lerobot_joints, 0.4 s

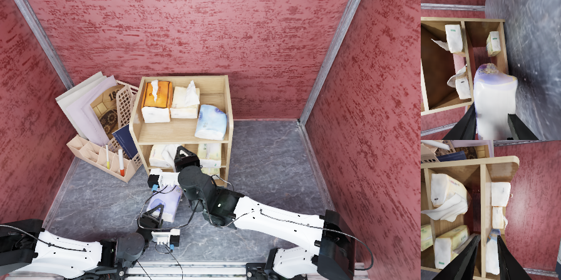R joints 65 74 58 7 43 -82, 274 6 341, 92 36 -12, 12 3 99, 35. L joints -79 67 3 44 -54 75, 181 94 121, 90 -38 -21, -18 10 -98, 37. Camera -139 -87 905, 64 1 -77, 1 -100 0
{"right_j1.pos": 65.0, "right_j2.pos": 74.4, "right_j3.pos": 57.8, "right_j4.pos": 6.6, "right_j5.pos": 42.8, "right_j6.pos": -81.5, "right_grip.pos": 38, "left_j1.pos": -78.6, "left_j2.pos": 67.4, "left_j3.pos": 3.4, "left_j4.pos": 44.2, "left_j5.pos": -54.2, "left_j6.pos": 75.0, "left_grip.pos": 40}

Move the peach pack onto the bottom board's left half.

{"right_j1.pos": 66.2, "right_j2.pos": 81.7, "right_j3.pos": 80.4, "right_j4.pos": -18.3, "right_j5.pos": 48.1, "right_j6.pos": -67.6, "right_grip.pos": 15, "left_j1.pos": -78.5, "left_j2.pos": 67.4, "left_j3.pos": 3.4, "left_j4.pos": 44.8, "left_j5.pos": -54.2, "left_j6.pos": 75.0, "left_grip.pos": 33}
